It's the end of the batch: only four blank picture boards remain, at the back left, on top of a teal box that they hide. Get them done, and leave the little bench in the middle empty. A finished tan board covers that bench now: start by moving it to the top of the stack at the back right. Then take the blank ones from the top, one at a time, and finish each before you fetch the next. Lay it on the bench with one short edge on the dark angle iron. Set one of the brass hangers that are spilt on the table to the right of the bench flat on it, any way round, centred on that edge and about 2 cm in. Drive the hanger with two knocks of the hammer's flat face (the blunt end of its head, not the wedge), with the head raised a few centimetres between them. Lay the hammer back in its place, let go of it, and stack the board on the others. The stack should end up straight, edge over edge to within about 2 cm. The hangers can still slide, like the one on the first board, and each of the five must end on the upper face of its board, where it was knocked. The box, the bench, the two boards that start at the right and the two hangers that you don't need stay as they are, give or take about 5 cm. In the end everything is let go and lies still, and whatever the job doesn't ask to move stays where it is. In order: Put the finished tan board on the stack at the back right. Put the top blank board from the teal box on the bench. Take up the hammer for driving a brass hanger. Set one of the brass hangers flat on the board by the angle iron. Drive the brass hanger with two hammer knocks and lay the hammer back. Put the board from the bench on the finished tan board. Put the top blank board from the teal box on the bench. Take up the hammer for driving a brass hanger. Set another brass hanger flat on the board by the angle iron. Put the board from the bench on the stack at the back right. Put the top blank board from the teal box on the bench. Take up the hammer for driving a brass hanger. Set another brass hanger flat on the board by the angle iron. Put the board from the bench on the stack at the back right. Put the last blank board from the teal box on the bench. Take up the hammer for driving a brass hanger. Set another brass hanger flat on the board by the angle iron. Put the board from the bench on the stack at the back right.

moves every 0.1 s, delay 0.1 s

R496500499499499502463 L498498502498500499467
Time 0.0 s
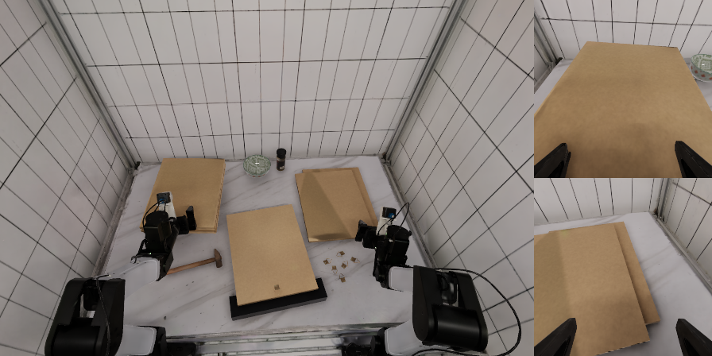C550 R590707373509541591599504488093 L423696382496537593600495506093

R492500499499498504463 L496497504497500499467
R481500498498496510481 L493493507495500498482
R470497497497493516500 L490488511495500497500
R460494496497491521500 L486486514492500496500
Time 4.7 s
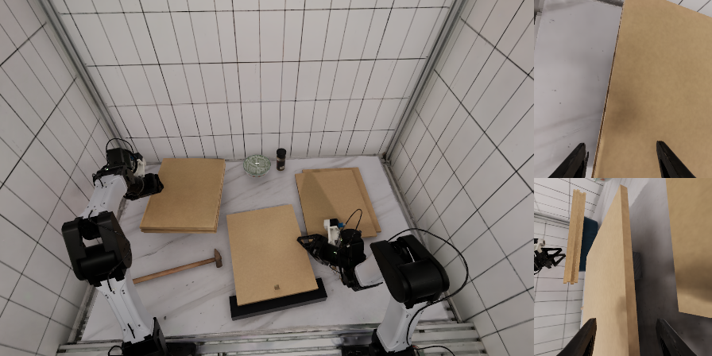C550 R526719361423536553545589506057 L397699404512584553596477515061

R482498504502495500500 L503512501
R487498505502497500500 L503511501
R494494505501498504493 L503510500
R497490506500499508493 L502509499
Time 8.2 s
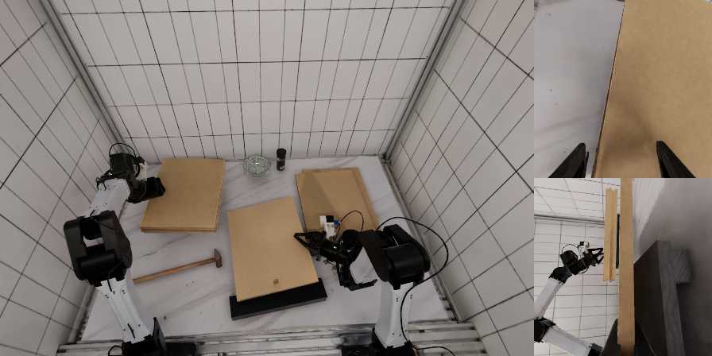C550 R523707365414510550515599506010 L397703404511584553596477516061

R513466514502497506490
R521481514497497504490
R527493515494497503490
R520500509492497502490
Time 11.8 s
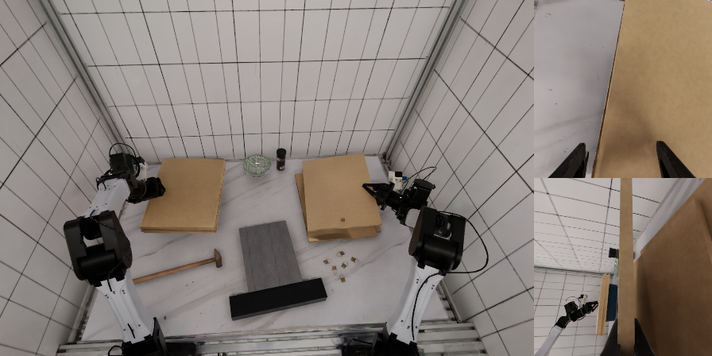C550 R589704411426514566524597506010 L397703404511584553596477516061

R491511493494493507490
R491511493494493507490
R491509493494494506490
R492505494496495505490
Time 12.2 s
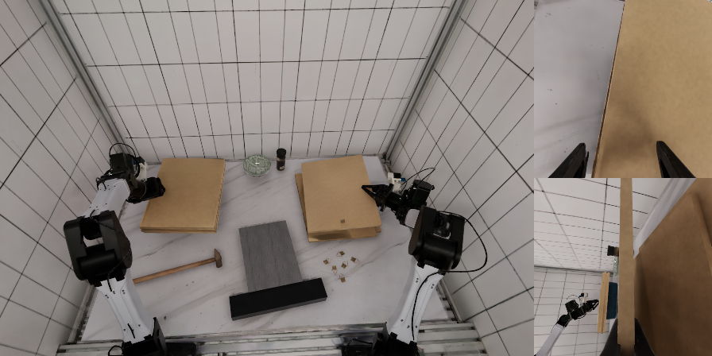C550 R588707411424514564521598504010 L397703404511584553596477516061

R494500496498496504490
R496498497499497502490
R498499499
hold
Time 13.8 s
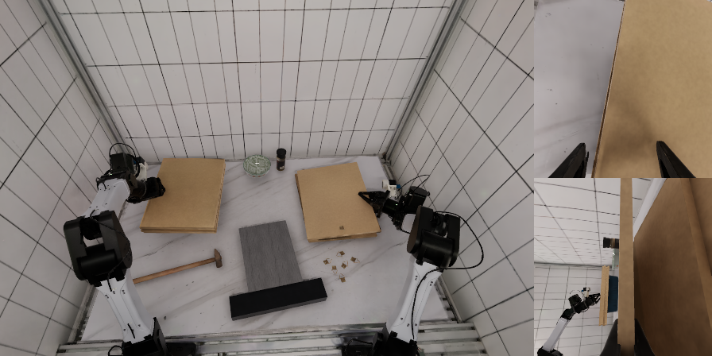C550 R586714408421512561517599503010 L397703404511584553596477516060

R501507499
R501505499
R501506499499503500500
R501506499499503500500
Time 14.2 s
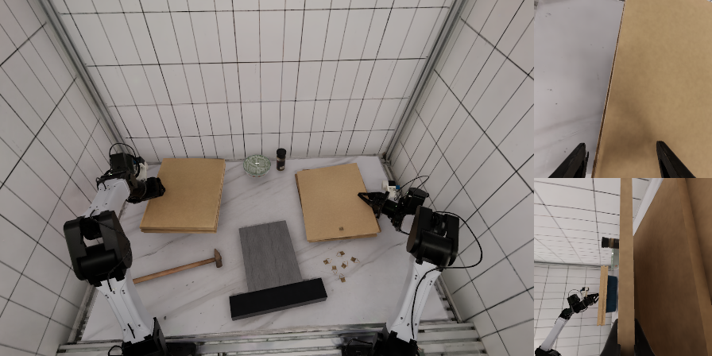C550 R586714408421512561518598504010 L397703404511584553596477516060

R501507499498503500514
R501507499498503500500
R501505500499502499495
R501504501500502499486
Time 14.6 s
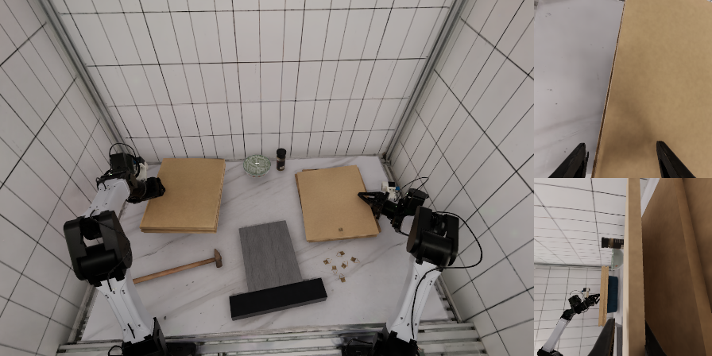C550 R586715408422512561516599502018 L397703404511584553596477516060

R502503501500502499492
R502502501
R501502501
hold
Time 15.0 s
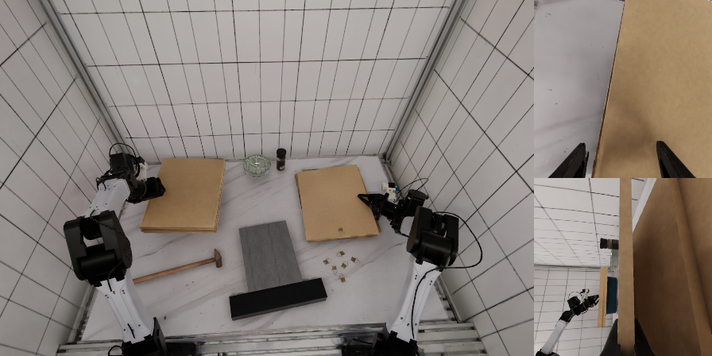C550 R586715408422512562517599502011 L397703404511584553596477516060

R501502502501500496529
R501502503501500492529
R501504505501500486516
R502501507503500480500
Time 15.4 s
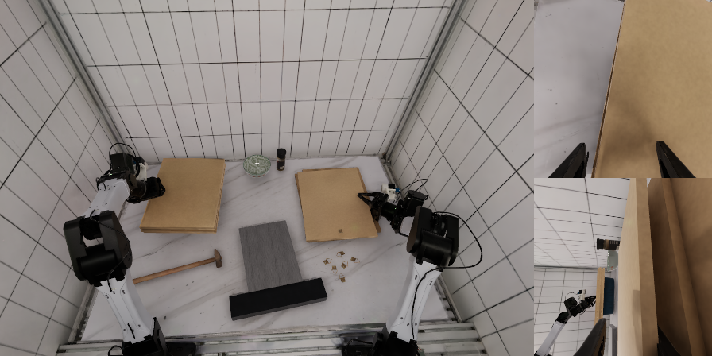C550 R587717408423515562520598501039 L397703404511584553596477516060

R502502507503501475500
R499501507502500472500
R498501507502500471500
R498501507502499471500
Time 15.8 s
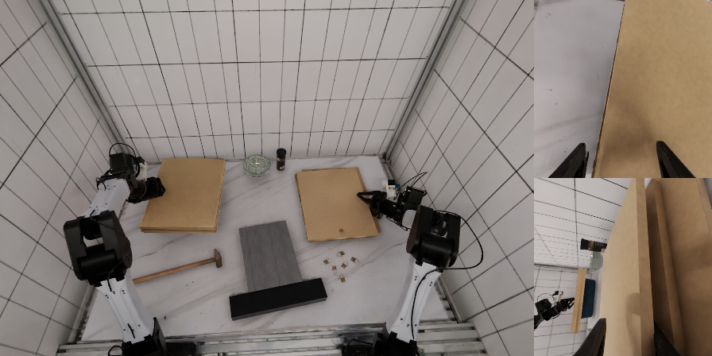C550 R588719410428528564539592504039 L397703404511584553596477516060

R500501505502499472500
R501501505502499473500
R506500503501500478500
R510500502500500484500
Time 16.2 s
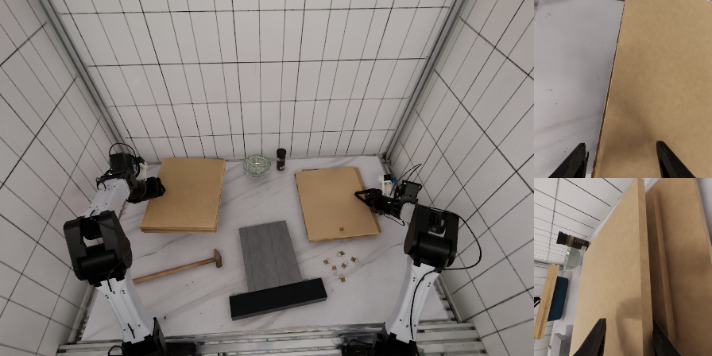C550 R588720412437543565562578509039 L397703404511584553596477516060

R515499501498500490500
R518499499498500494500
R518498499498500496500
R518498499
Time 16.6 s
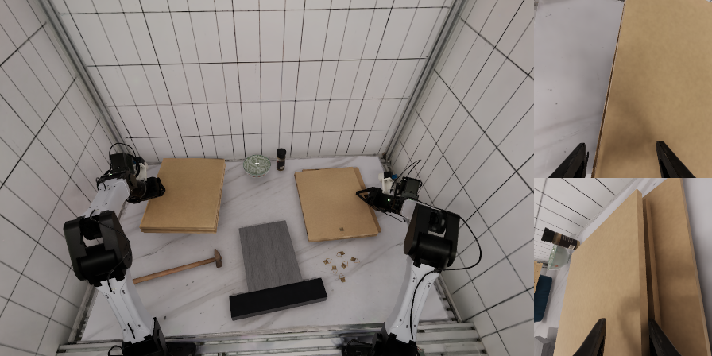C550 R592720413442549565569572508039 L397703404511584553596477516060

R513485494
R506476487497498501500
R485479484495497503484
R467475488497497504484
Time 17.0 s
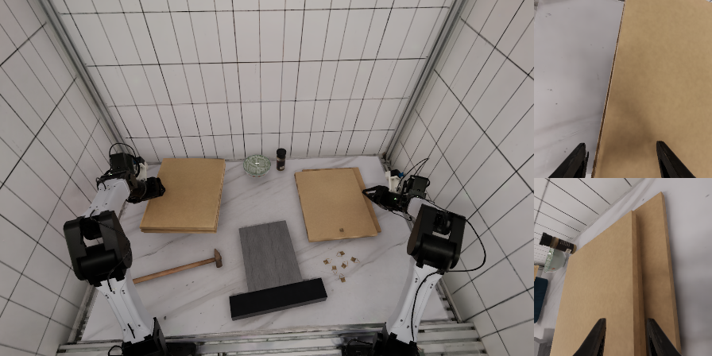C550 R596717412443550565570571507033 L397703404511584553596477516060

R455473492499497504491
R459480495498497504500
R458484498498498504500
R462486498498500504500
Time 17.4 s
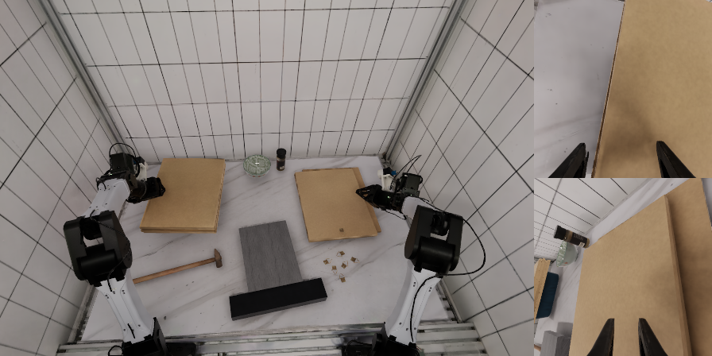C550 R583712411439548563568573510024 L397703404511584553596477516060

R458486496498501504500
R467483498499501503500
R465481500500501503500
R464481500501501504500
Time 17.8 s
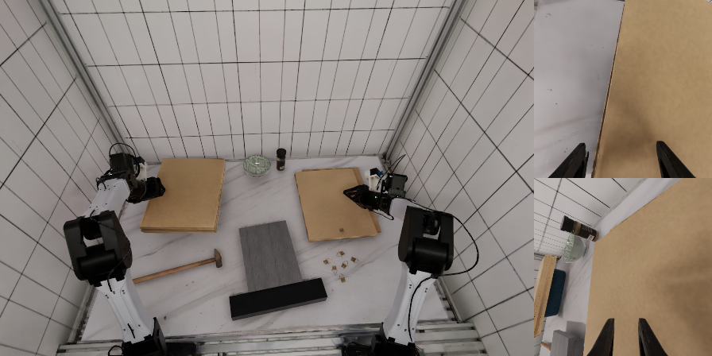C550 R572711410437548561566575509024 L397703404511584553596477516060

R459483499500501505500
R465485499500501504500
R465484500500501504500
R465483500500502505500
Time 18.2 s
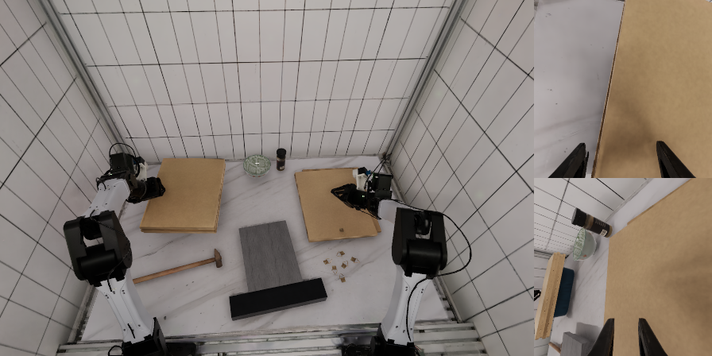C550 R560710409435546560563578509024 L397703404511584553596477516060

R461483499500502505500
R466484499500501504500
R465484500500501505500
R465484500500501506500
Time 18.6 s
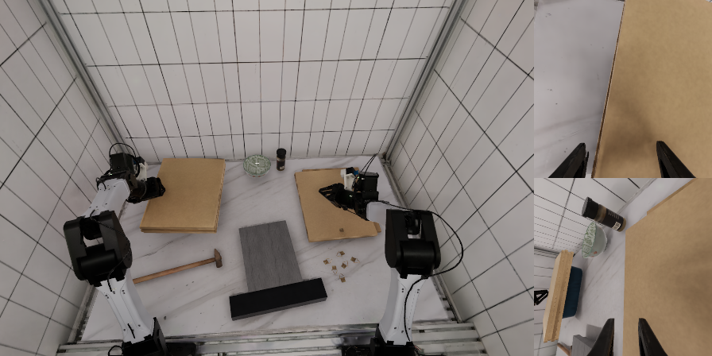C550 R548708409432543559559580509024 L397703404511584553596477516060

R460485500500501506500
R466486498500501505500
R465486499500501506500
R465488499500502507500
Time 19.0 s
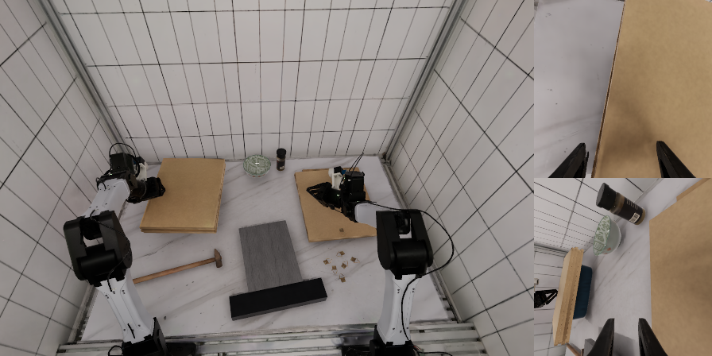C550 R536707409429540559555583510024 L397703404511584553596477516060

R460488500499501507500
R467491499499501506500
R465494499498500506500
R465497501498501507500
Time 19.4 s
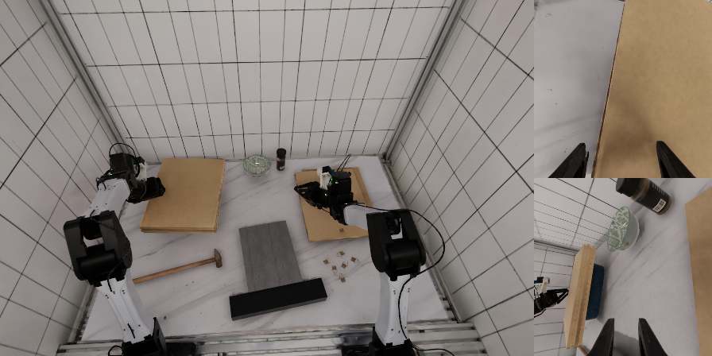C550 R525704408427535558550586511024 L397703404511584553596477516060

R460499502497501508500
R466502502497500507500
R464502503497500507500
R464500505498500508500
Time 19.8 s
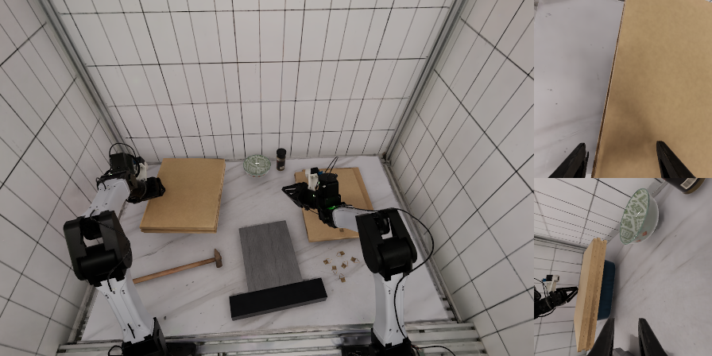C550 R514703406423532556544589510024 L397703404511584553596477516060

R459497507498500509500
R465498505499500507500
R463499503498500508500
R463499504497500508500
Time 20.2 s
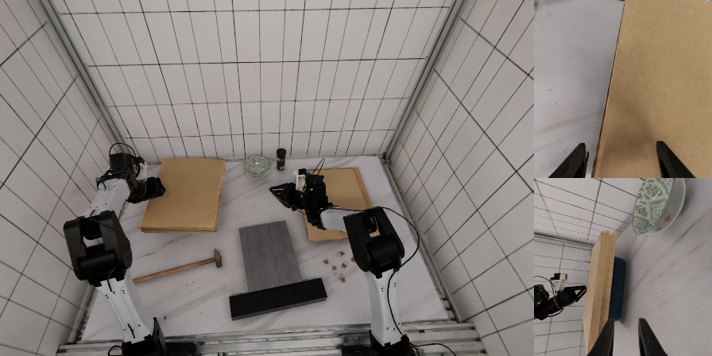C550 R501703406420526554536593510024 L397703404511584553596477516060

R457499506497499510500
R465500504497499508500
R464501502497499508500
R463502503496499509500
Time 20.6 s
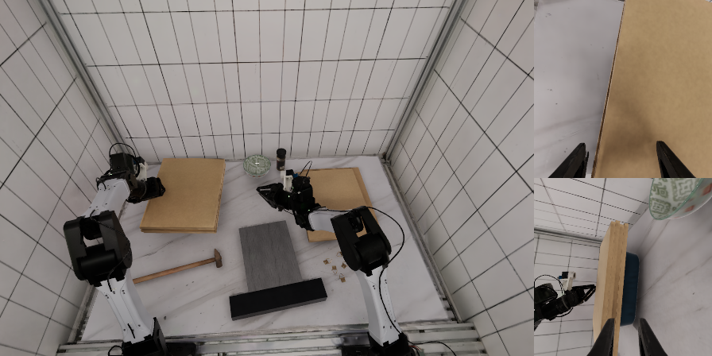C550 R490703406417521551529595509024 L397703404511584553596477516060

R457501505496499510500
R464503503497499508500
R464504501496498508500
R464503502495498509500
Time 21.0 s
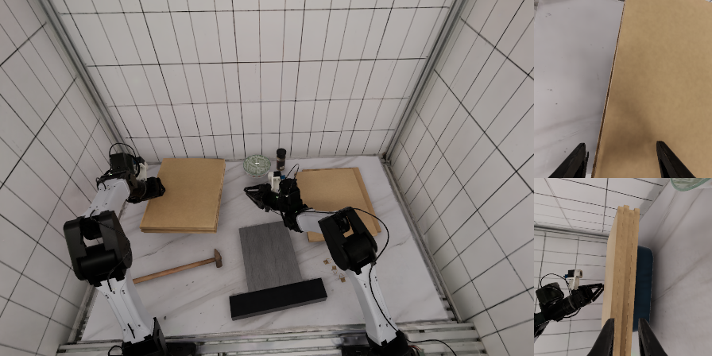C550 R477704405413515547520598507024 L397703404511584553596477516060

R462502504495498510500
R470503502496499507500
R474505500496499506500
R478504501496500505500
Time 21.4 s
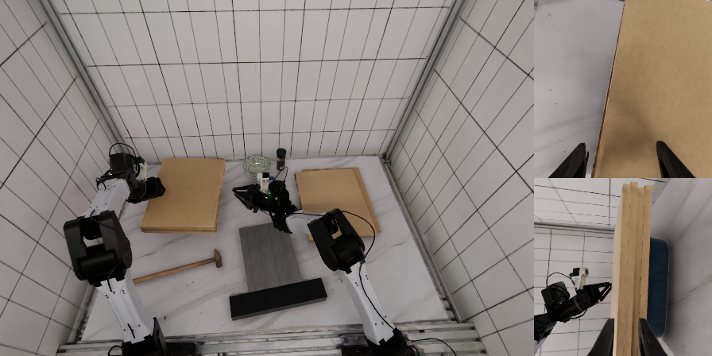C550 R467704405411509544512599504024 L397703404511584553596477516060

R485503504497500504500
R485504505497501502500
R485505507
R487505507
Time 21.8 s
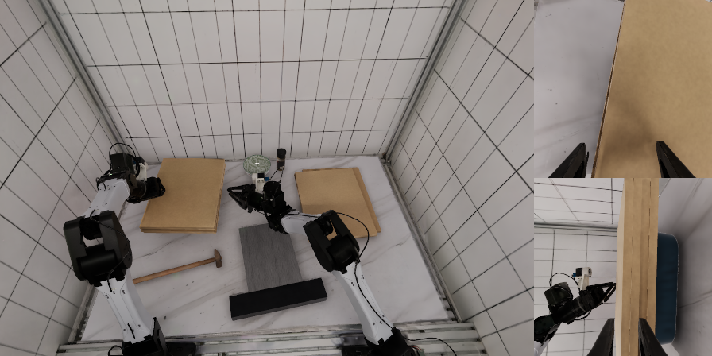C550 R463702407410505544508600504024 L397703404511584553596477516060

R487509505497501499500
R489514504496501498500
R488515505496501498500
R489516505495501498500
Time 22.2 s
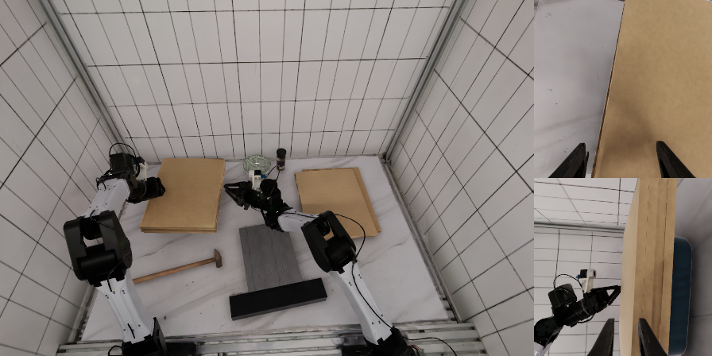C550 R461701408410503544506600506024 L397703404511584553596477516060

R489515505495501498500
R489514504496501498500
R491514503496501497500
R493514502496501497500
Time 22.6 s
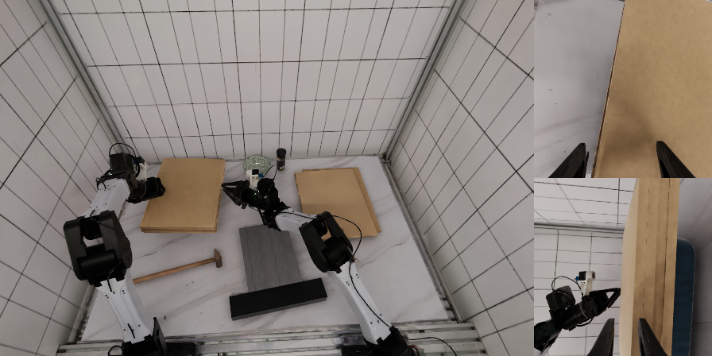C550 R458701409410503544506600505024 L397703404511584553596477516060

R495514501496501497500
R496514501496501498500
R496514501496501498500
R496514501496501498500
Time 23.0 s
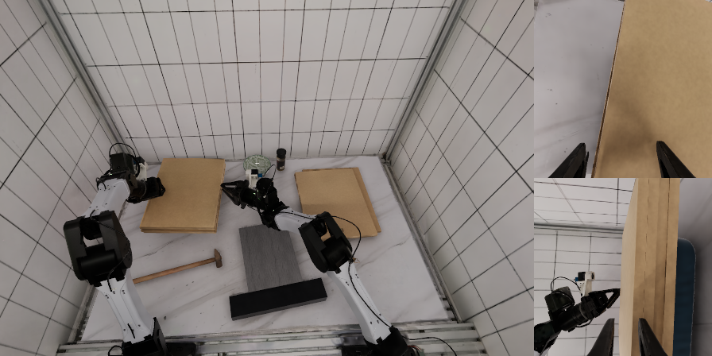C550 R458701409410504544507600505024 L397703404511584553596477516060

R496512500497500498500
R497508499
R499503500
hold
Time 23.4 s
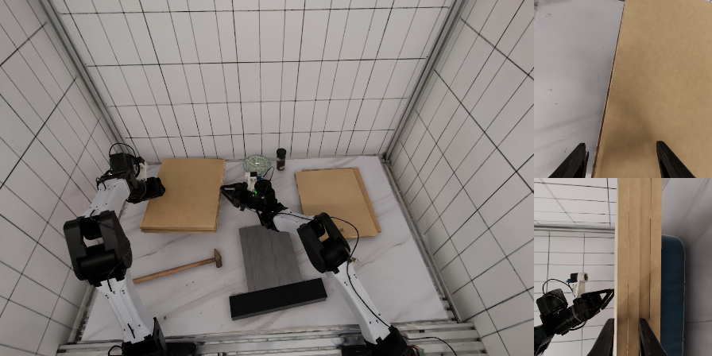C550 R457705409411507544509600501024 L397703404511584553596477516060

R500497501
R500498501
hold
hold
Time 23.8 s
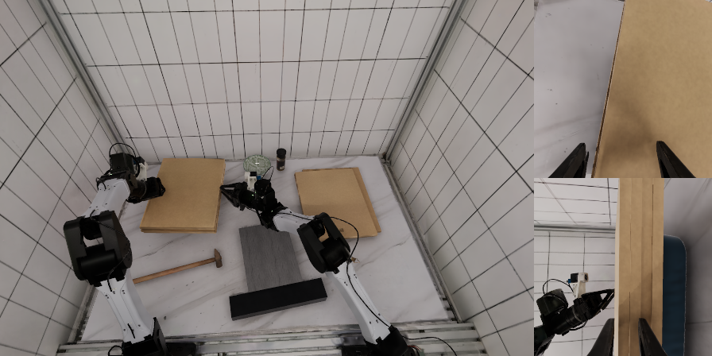C550 R457704409411507544508600502024 L397703404511584553596477516060

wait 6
R501498500
R501498500
R501498500
R501498500 L501500501
R501498500 L503500501499501500500
R500498500 L505500501
R500498499 L507500502
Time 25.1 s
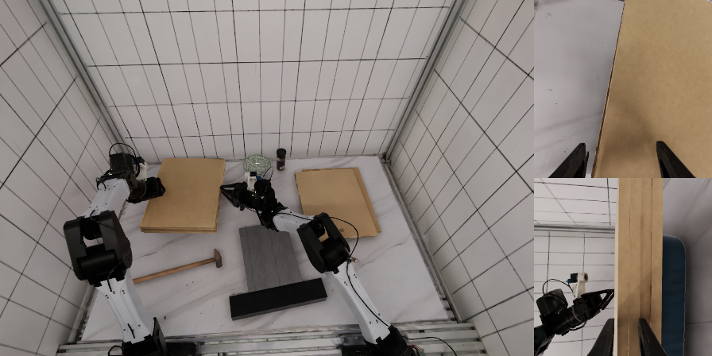C550 R457705409411507544509600502024 L397703404511584553596477516060

R500498499 L507500502
R501498500 L507499503500502500500
L506499503
R500498499 L508499503
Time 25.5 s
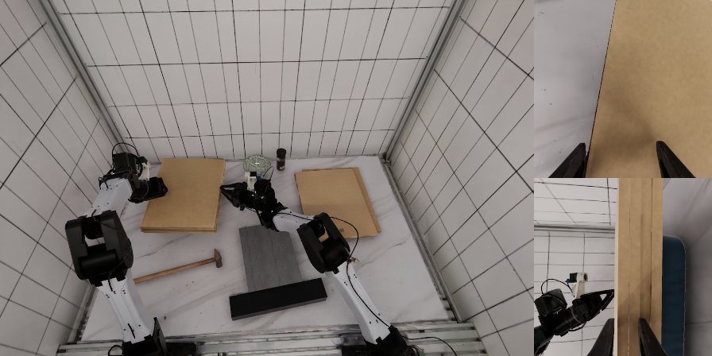C550 R457705409411507544509600502024 L399703404512584553596477514060

R499498499 L511500503500503500500
L516499504500504500500
L520499504500505499500
L524499505500506499500
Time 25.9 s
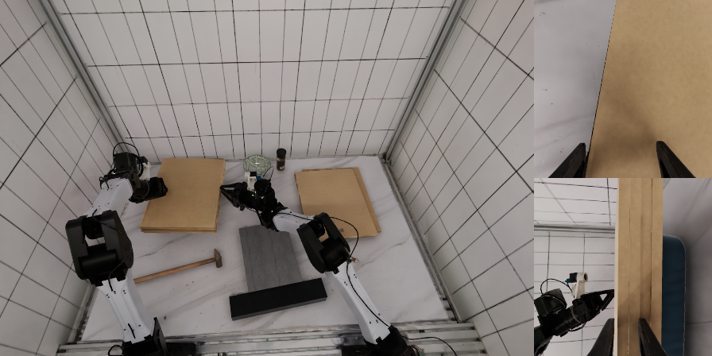C550 R457705409411507544509600502024 L399703404511585552597479515060

L526499505500506498500
L523499504500506498500
L522499504500505497500
L521499503500505497500
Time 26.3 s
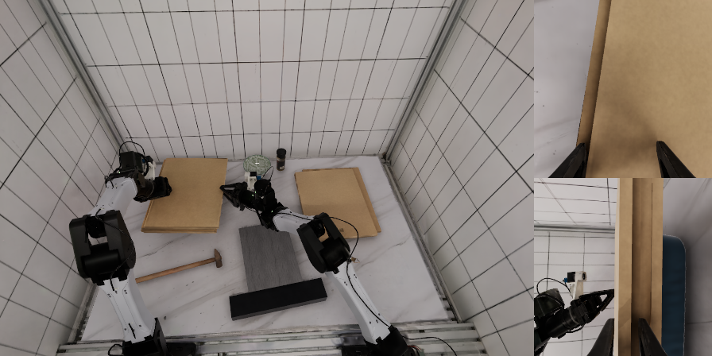C550 R457705409411507544509600502024 L403703405511585552597480512060

L522498503500506497500
L521498503500505497500
L521498503500505497500
L520498503500505497500
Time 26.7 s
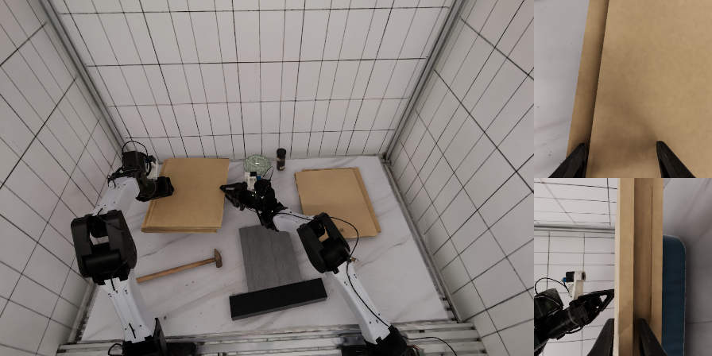C550 R457705409411507544509600502024 L405703405512585551597480511060

L518498503500505497500
L516498503500504497500
L515498503500504497500
L515498503500504497500
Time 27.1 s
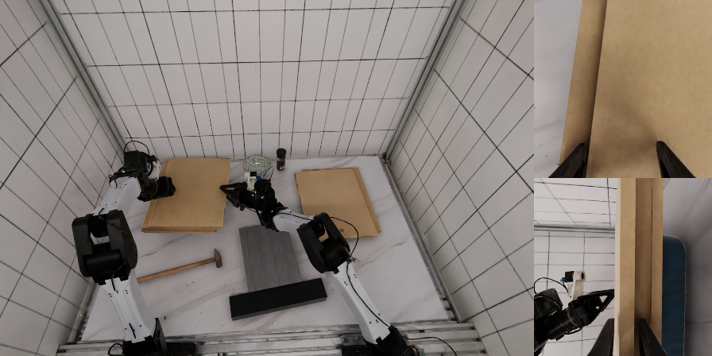C550 R457705409411507544509600502024 L406703405512585551598480510060

L515498503500504497500
L513499503501504497500
L509500502501503497500
L504501501
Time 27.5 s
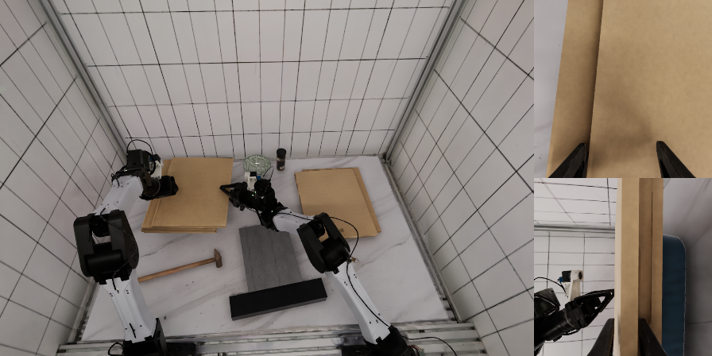C550 R457705409411507544509600502024 L409702406515585551597479507060

L501502501
L500502501
L500502501
L499502501
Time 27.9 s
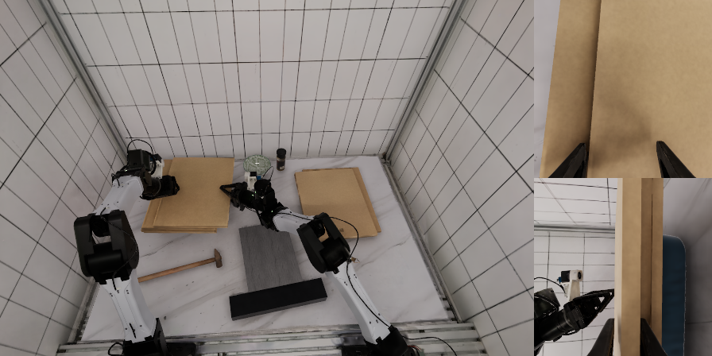C550 R457705409411507544509600502024 L410702406516584551597478506060

L498502501
L498502501
L498502501
L498503500
L498503500
L498502500
R500499500500500500476 L496498499
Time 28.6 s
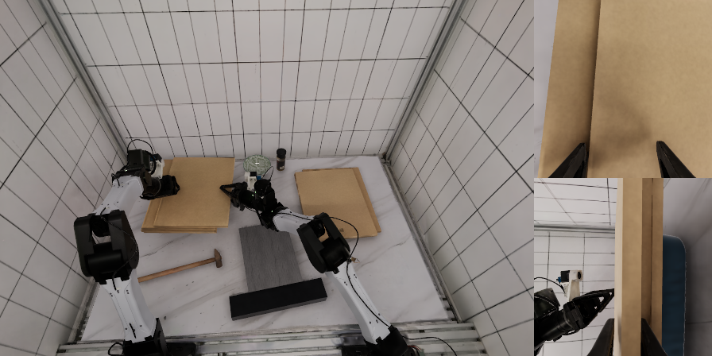C550 R457705409411507544509600502024 L410702406517584552597477506060

R500500500500500500476 L493494498
R501501500500500499488 L490486496
R501507500500500497490 L486479494
R500507500500500497490 L488480479497504503474
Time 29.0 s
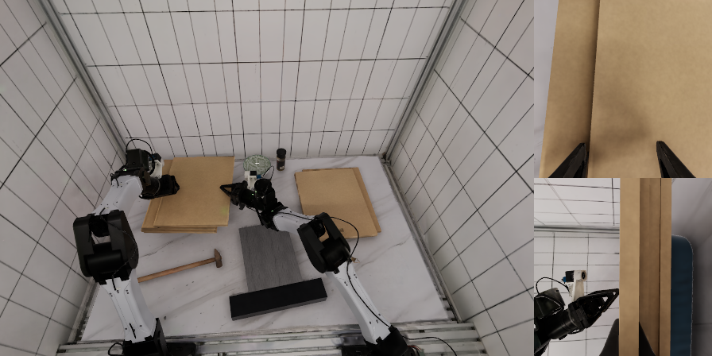C550 R457703409410505544506600502011 L410700406519583552597476504060

R500507499500500497490 L488484463495509506474
R500507499 L488487450493512508485
R501506500 L490486442493515509500
R501506500 L493487441493517509500
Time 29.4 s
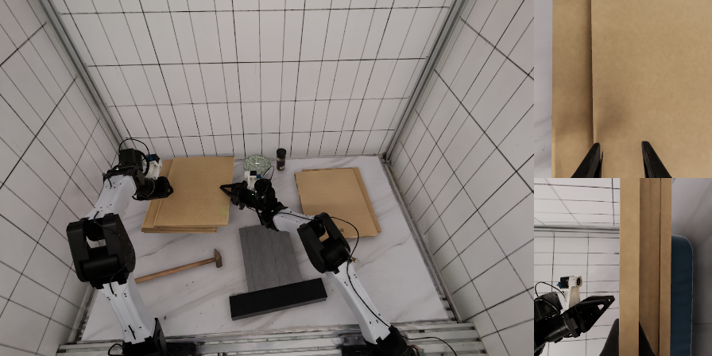C550 R457703409410505544506600502011 L409697398523585547597478494034

R501507500 L494492446493516509500
R500507500 L496498445492518509500
R500507499 L498501443491519510500
R500507500 L497501450492516508500
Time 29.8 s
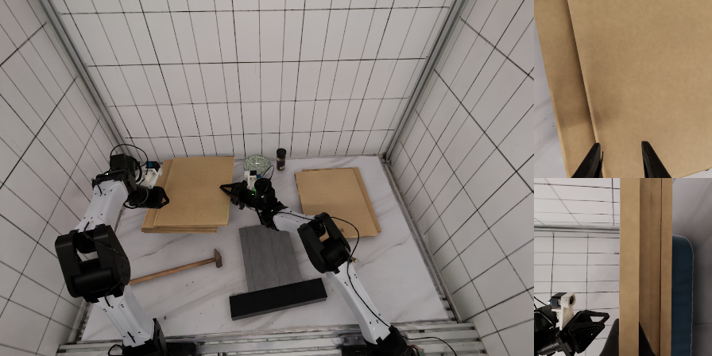C550 R457703409410505544507600502011 L410695387525588540596482479034

R501507500 L499501449492518509500
R501507500 L500502447491520510500
R500507500 L504506443490523511500
R500506499 L505508443489525511500
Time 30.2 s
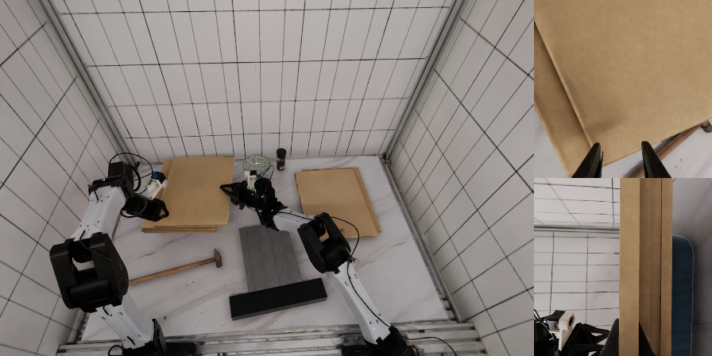C550 R457703409410505544507600502011 L412696373528591529590485459034

R500506500 L507511446489526512500
R501506500 L509513448489527513500
R501506500 L513515452488527513500
R500506500 L513515454489527513500
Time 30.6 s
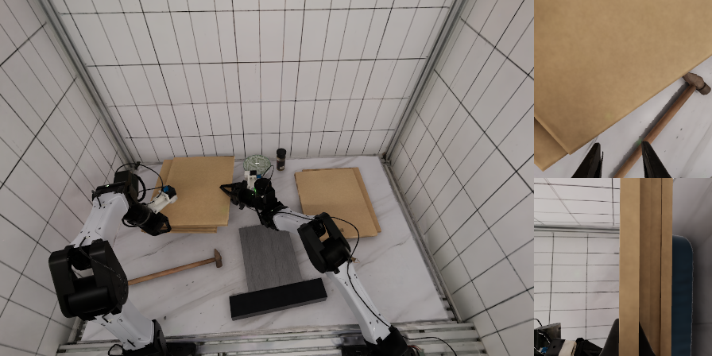C550 R457703409410506544507600502011 L417700364528594518579488440034

R500505499 L513516459489526514500
R500505500 L513517461489526514500
R501505500 L515517466489526514500
R501504500 L515518469489526514500
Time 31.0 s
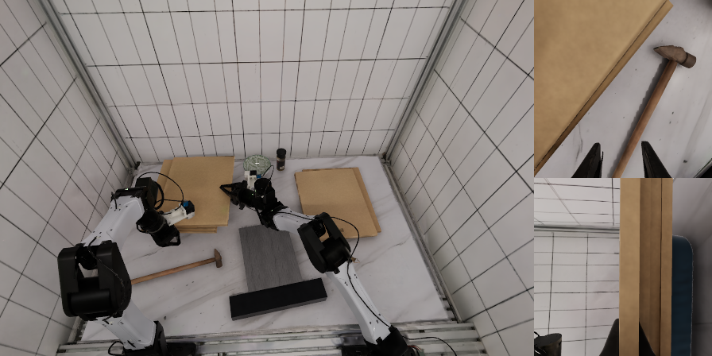C550 R457703409410506544507600502011 L425705356523597504561489421034

R500504500 L516521471488525514500
R500504499 L516525473487525514500
R500504500 L511523476487521514500
R500504500 L506519479489517513500
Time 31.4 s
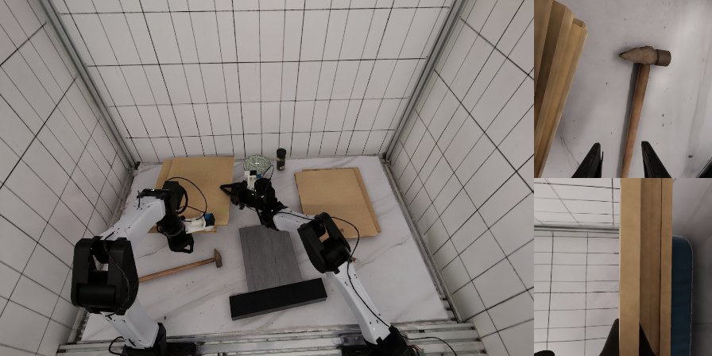C550 R457703409410506544507600502011 L436711353516599494538488408034

R501488500503500502490 L496510483492510511500
R501472500506500505490 L489504486494505509500
R501467500506500506490 L485501488495502508500
R501454498508499508490 L485501488495501508500
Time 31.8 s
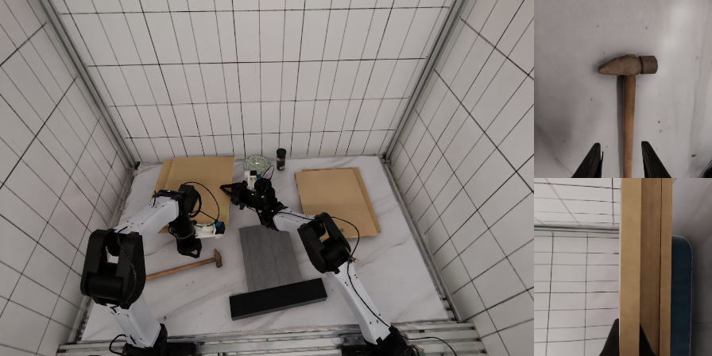C550 R457703409411506545508600502011 L440714351511599488528486405034

R502439496510499511490 L486501488495500507500
R504427495511499513490 L486501488495500507500
R502428496511499513490 L488500488495500506500
R505415494512498516490 L491500489496500505500
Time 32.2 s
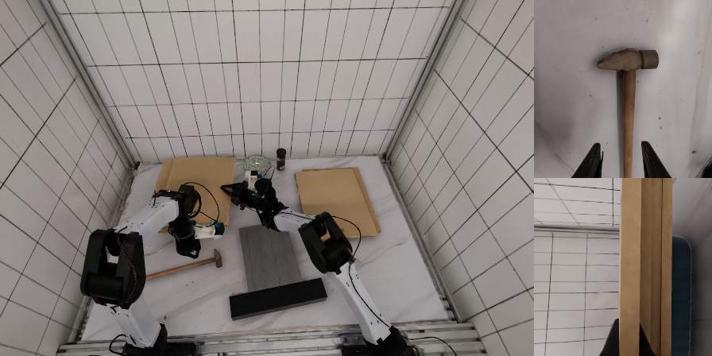C550 R457702408411507545509600502011 L438714351508599487528486405034

R504417495512497516490 L494500492497500503500
R503418495512497517490 L497501495
R501420497512497517490 L499501497
R501420497512497517490
